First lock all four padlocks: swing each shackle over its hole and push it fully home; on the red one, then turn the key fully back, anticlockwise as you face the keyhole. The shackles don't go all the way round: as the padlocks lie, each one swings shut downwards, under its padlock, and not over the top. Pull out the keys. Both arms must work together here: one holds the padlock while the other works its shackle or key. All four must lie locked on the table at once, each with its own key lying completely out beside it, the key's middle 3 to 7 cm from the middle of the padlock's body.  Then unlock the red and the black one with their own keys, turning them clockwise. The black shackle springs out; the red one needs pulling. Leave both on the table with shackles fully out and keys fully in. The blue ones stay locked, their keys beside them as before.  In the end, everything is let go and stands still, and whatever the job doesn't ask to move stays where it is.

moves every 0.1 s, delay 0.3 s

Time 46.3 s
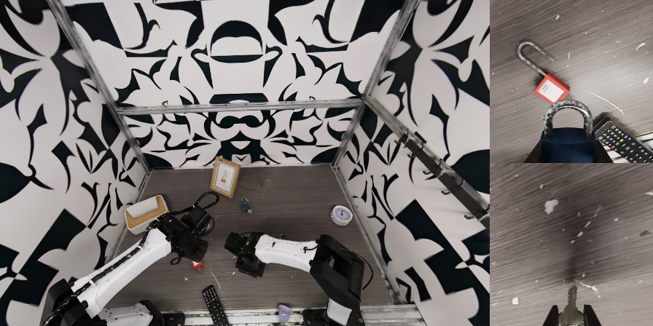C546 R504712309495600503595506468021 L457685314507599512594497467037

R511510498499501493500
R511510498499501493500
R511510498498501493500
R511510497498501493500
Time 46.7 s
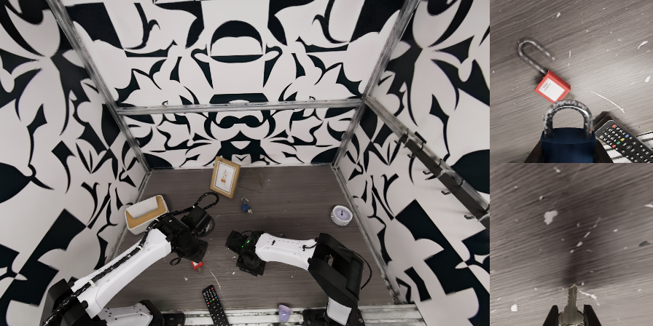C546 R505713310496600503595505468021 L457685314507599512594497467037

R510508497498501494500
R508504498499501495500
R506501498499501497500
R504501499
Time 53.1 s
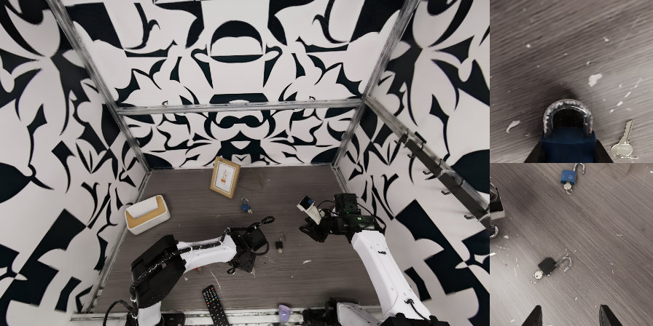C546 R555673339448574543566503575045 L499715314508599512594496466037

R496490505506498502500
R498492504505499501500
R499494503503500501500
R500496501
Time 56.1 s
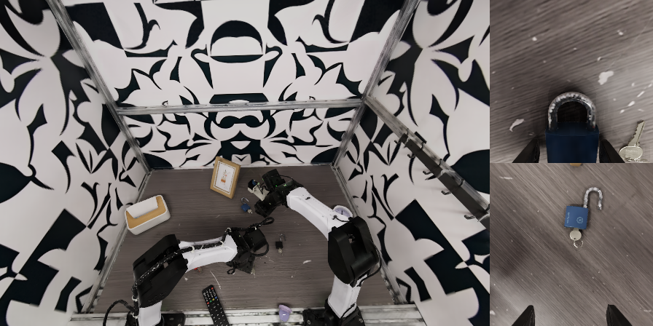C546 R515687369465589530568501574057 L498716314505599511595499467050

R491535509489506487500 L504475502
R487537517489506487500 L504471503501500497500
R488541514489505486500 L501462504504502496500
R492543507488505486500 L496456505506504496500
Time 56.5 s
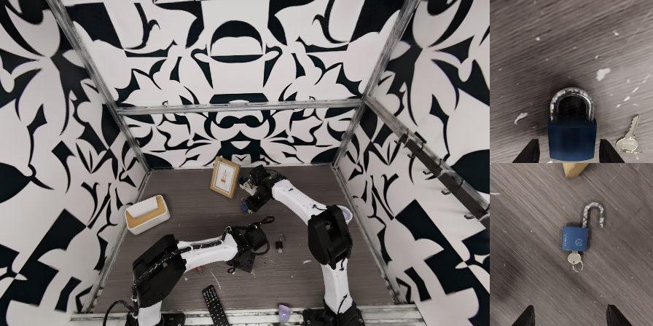C546 R507692376471592526570502572057 L498713314504599511595499467050

R500533498489504488500 L485455508510508495500
R507524492491503490500 L477457514513511493500
R512517487493502491500 L471465516514513494500
R510513488495502492500 L466472519514513494500
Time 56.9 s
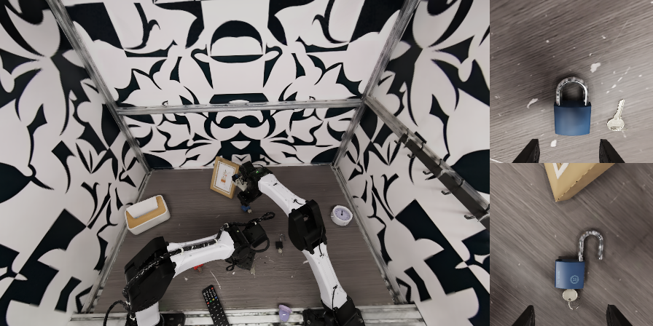C546 R499700385477595522572502569057 L497704314507599514594498466050

R508513491496502493500 L469475520515515494500
R508512492497502493500 L472477520515515493500
R506512493497501494500 L473474521515516491500
R504511495498500496500 L474473522516517490500
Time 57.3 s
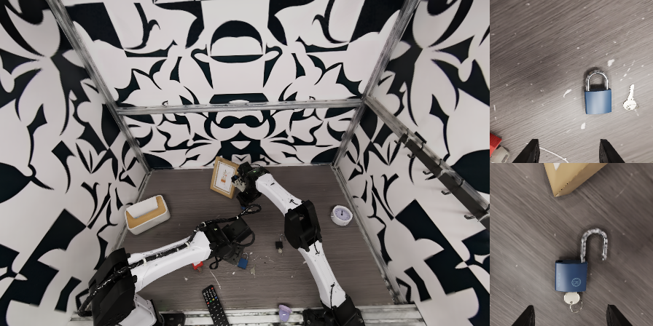C546 R500702385480596518573502568057 L487694317514596524591497458050

R502510496498500497500 L476473521515517490500
R502508497 L479473520515518489500
R502506497 L480472519515519488500
R501504498 L481473518515519488500
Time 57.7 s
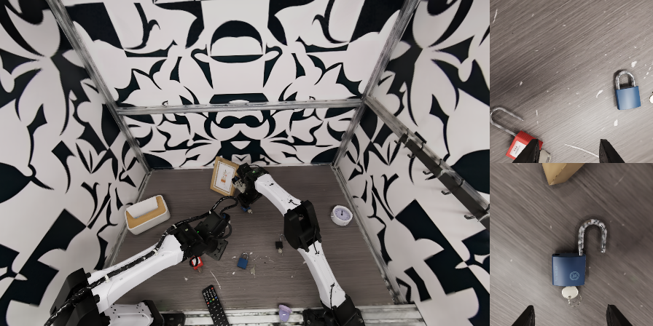C546 R501703383484597518574500568057 L474687322523591534586497449050

R500502499 L483473517515520488500
L488473515514520488500
L492476514513519489500
L496478511512518490500
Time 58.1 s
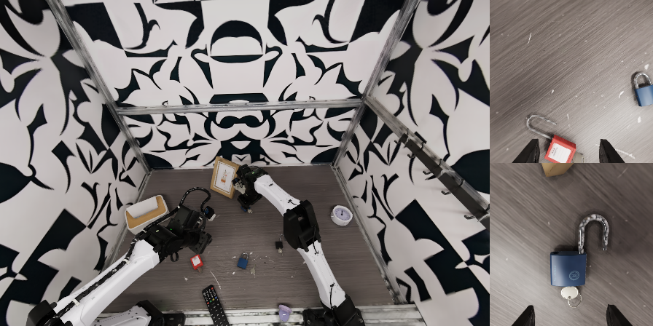C546 R502705383486598516574500567057 L460679328535584542581496441050

L502481508511516491500
L503481507511514492500
L504481507511513492500
L502481507510511493500
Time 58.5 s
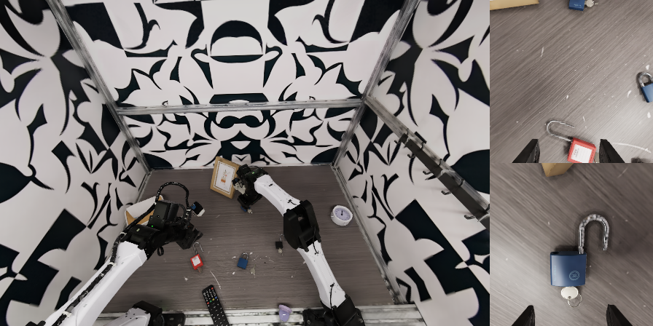C546 R502705383486598516574500567057 L454676330543579543575495434050

L502481507510510493500
L503481507510509493500
L503480507509509493500
L503480507509508493500
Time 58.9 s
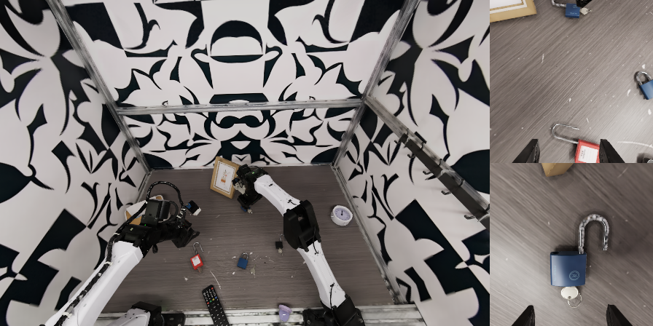C546 R502705383486598516574500567057 L451675331549576543571494429050

L504481507509508494500
L506482507508507495500
L507483506508506496500
L508483506507505496500
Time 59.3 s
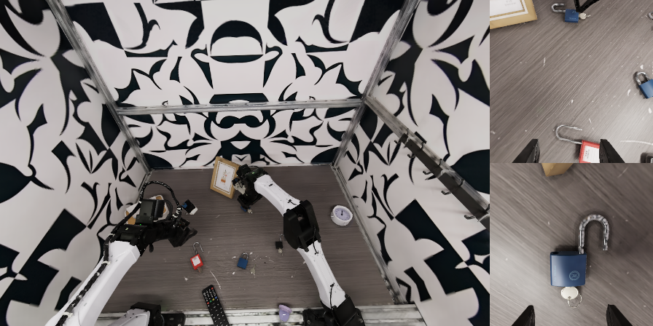C546 R502705383486598516574500567057 L449673332553573543568494427050

L507484506507505496500
L507485506507505496500
L506487506506504497500
L504490505505502498500
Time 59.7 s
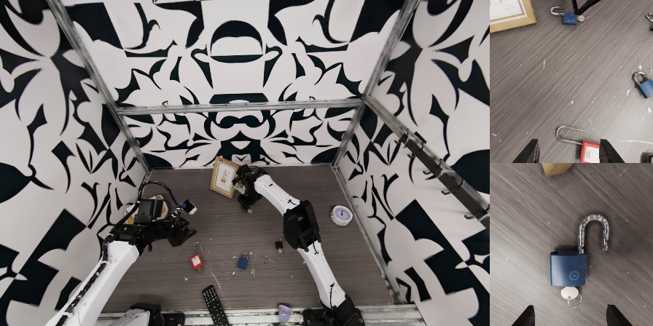C546 R502705383486598516574500567057 L449673332554573543567494426050

L502493505504501499500
L501496503
L500498502
hold
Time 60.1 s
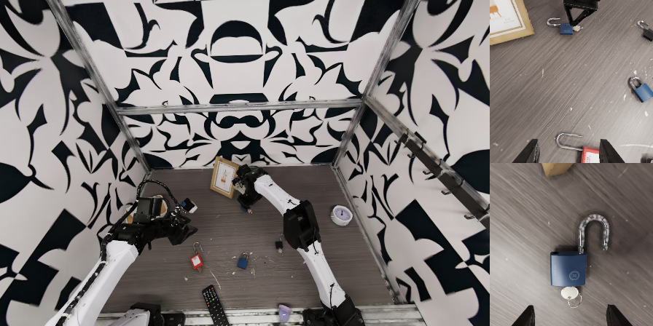C546 R502705383486598516574500567057 L450670333557569543564495423050

hold
hold
hold
R497504502
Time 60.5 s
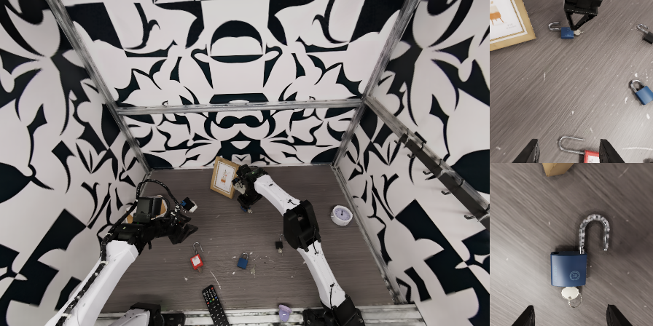C546 R502705383485598516574500567057 L450669333558568544564496423050

R494509504
R492516506
R491516508501501501500
R491510509503502502500
R492504511504502502500
R493501511504501502500
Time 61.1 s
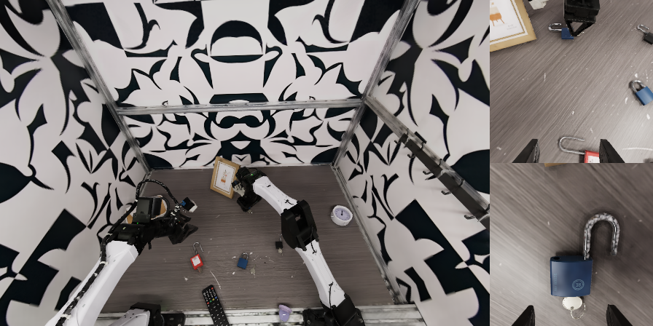C546 R501711382487598513574500568057 L450669333558568545564497423050

R494503509503501502500
R495504508503501502500
R495501508503501502500
R495501507503501502500
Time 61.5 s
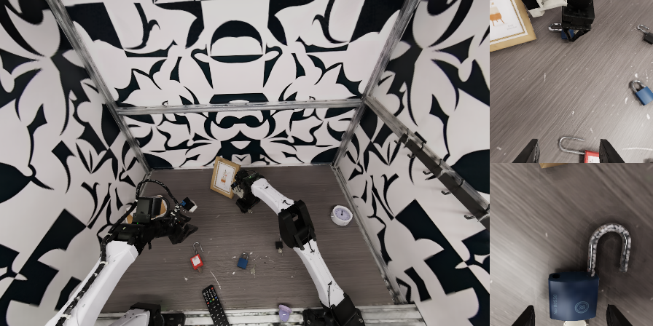C546 R500715383487598514574501567057 L450669333558568545564497423050

R496504505
R497505504
R498504503
R499503502
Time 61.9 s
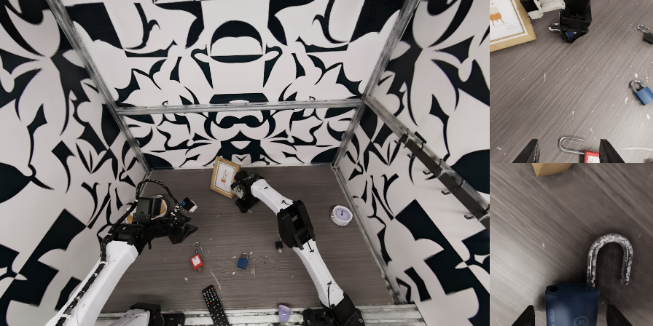C546 R499716385486598515574500567057 L450669333558568545564497423050

R499501502
R499500501
R499500501
hold
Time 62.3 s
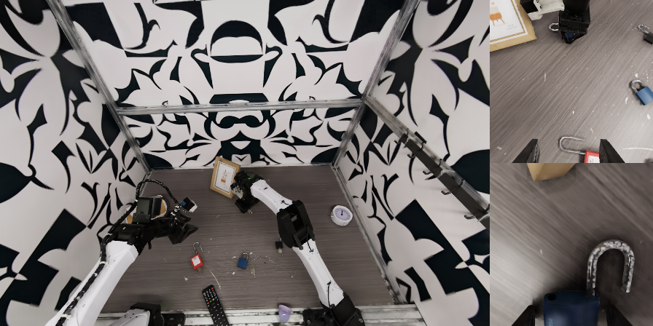C546 R499717385486598516574500567057 L450669333558568545564497423050

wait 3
R499500501501500500460
R499500501500500500460
R499500500500500500462
R500500499500500500464
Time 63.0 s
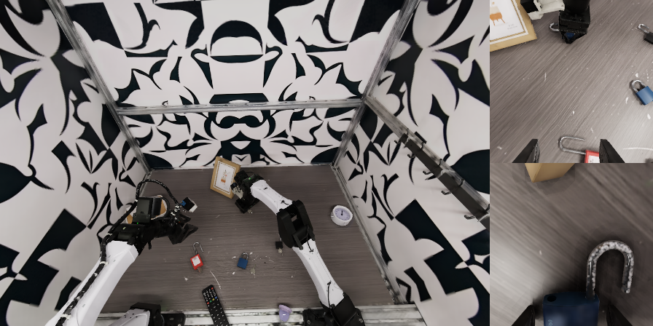C546 R499717385486598516575500566047 L450669333558568545564497423050

R500500499500500500464
R500500499500500500463
R500496499
R500493500
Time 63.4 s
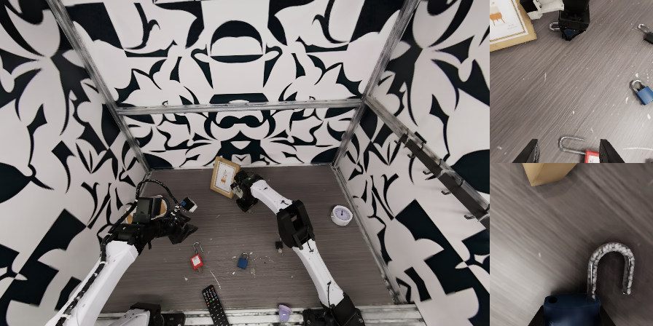C546 R499717385486598516575500566038 L450669333558568545564497423050

R500487499
R500480499
R500471500
R499464502
R502463498506496505490
R507466490509492509490
R509464484513488513490 L505496502502504497540
R500443496521485519490 L511492504503508495540
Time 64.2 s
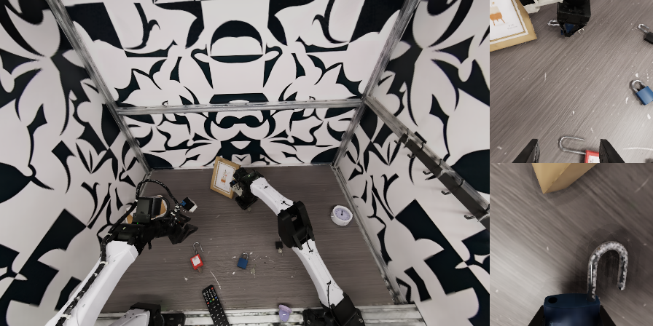C546 R498712386485597517575500567038 L450669333558568545564497423050

R491431509528485525490 L516488506505511492523
R489432513529485526490 L519484509506513491500
R488438508527485526490 L520482511508514490500
R487444504525484525490 L521480512508515489500
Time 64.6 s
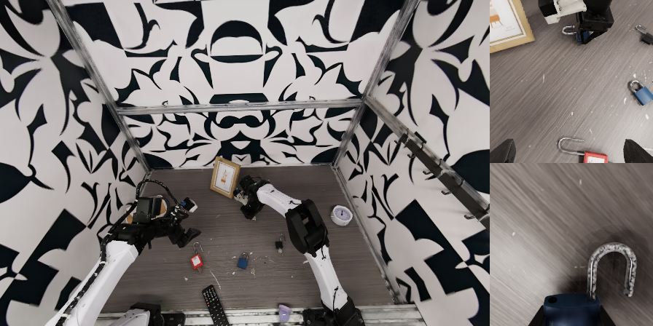C546 R503712373478597514568504574037 L451669333560567544562496422090

R485446500523484526490 L521480511508516489500
R484444498523484526490 L521480511508516488500
R483440498523484528490 L521480509508516488500
R483439497523484528490 L521480509508516488500
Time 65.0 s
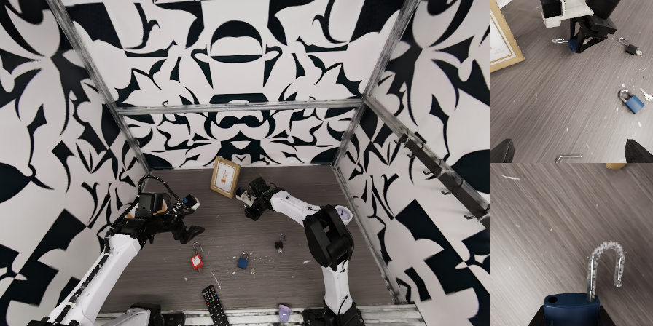C546 R503703369457587524557505582037 L455666335569561539552495415092

R483438496522484529490 L522480508507516488500
R484438494522484529490 L522480508507516487500
R484438492521484530490 L524481506506516487500
R485438490521483530490 L524482505506516487500
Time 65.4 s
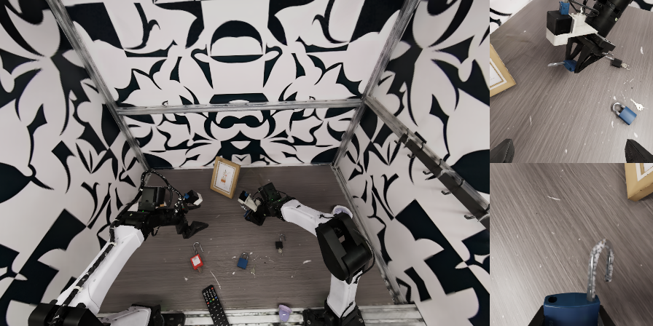C546 R501697363438574526546508589037 L460662338579552532541495409092

R485437489520483530490 L525483504505516487500
R486436487519483530490 L526485502505516486500
R488436485518484531490 L527487501504517486500
R490436484517484531490 L526488500504516486500
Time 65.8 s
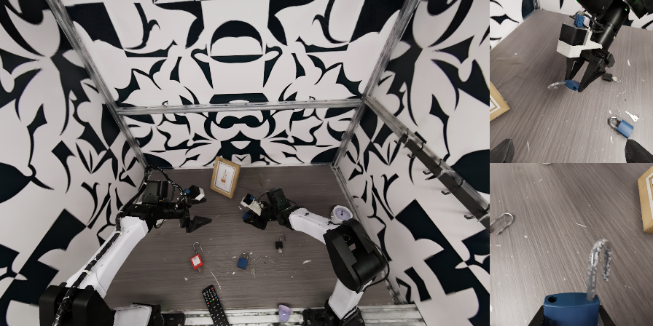C546 R499691357420556522533510594037 L464658341587543525530495405092

R492443490515488525490 L520489500504513489500
R493444491515489523490 L518490498503512490500
R495446491514490522490 L517490498503511490500
R497452489513490520490 L517491499503511490500
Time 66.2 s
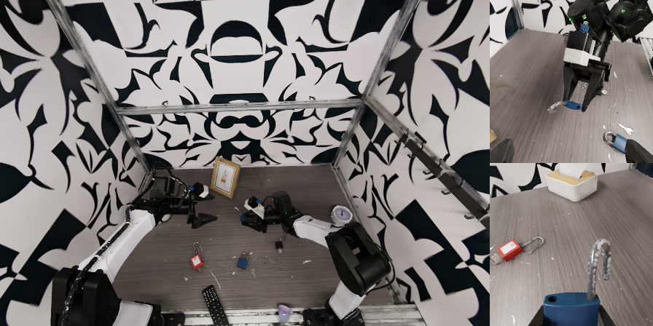C546 R496684352407534514519511598037 L470656342593533515517495402092

R499457492512492517490 L514494498502509492500
R499461494511493515490 L512495499501508493500
R500466495510495513490 L510495498500507494500
R501471495508495512490 L510495498500507494500
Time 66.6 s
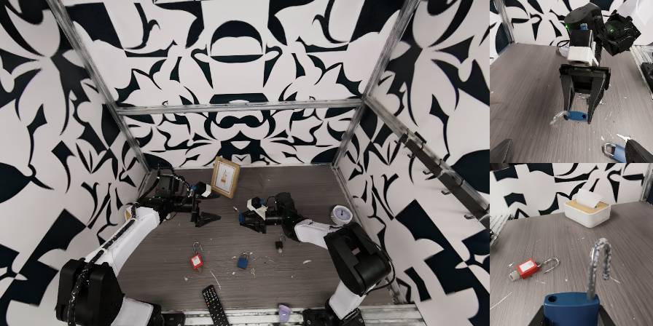C546 R494676348402517507508509599037 L474655343596526508509497400092

R501475495507495511490 L510496498499507494500
R501476496507495511490 L510497498499507494500
R501477496507496510490 L509497498499507494500
R502478498507498508490 L507497498499506495500
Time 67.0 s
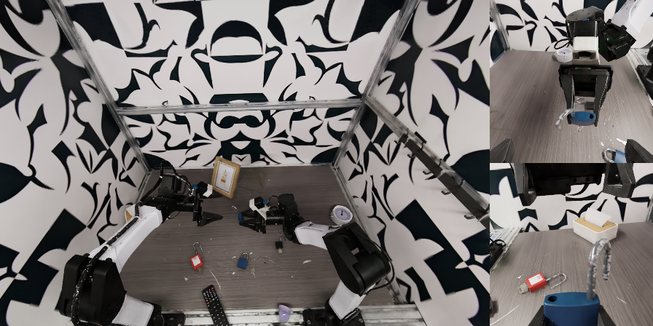C546 R493672346400508503503507600037 L475655343597524505506498400092

R502480500507499506490 L506497498499505496500
R502482501507500505490 L505497498499504496500
R502485502507500504490 L504498498499504497500
R502487502506501503490 L504499498499503497500
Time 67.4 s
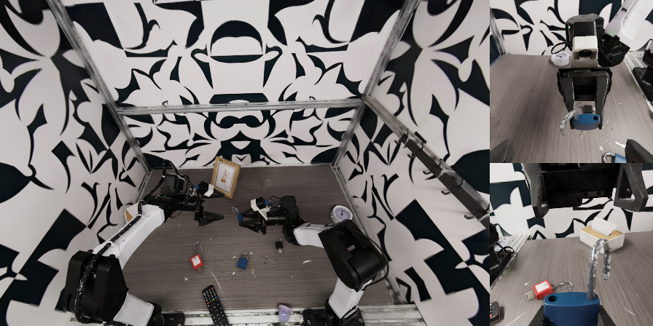C546 R493670344400502499499507600037 L477655343598521502502498400092

R502488503506501503490 L503500498498503498500
R502490503505501502490 L502500498
R502491503504501502490
R502493502503501501490
